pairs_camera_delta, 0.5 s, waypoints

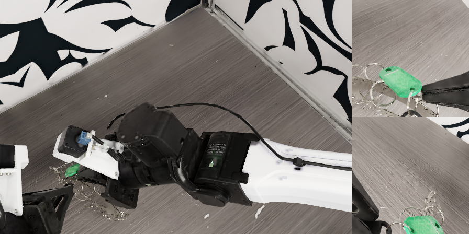R -144 92 565, -85 19 49, 10 -86 51, 2. L -176 120 544, 36 -31 88, 90 -13 -42, 17. Camera 753, 0 -50 -86

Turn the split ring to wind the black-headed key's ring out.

R: position x=-3 y=+3 z=-12 rotation rx=-1.0 ry=-3.0 rz=-1.5 grip=-2 | L: position x=-1 y=+12 z=+7 rotation rx=-2.9 ry=-0.9 rz=-0.7 grip=-16
